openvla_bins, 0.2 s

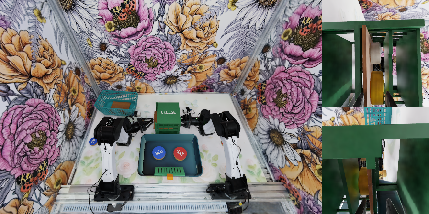R 113 93 976, -100 -4 7, 3 66 75, 25. L -63 94 951, 90 -33 29, 3 -62 -79, 27. Camera 886, -2 -64 -77

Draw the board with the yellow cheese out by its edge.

147 128 128 128 137 137 69 128 128 128 128 128 129 72
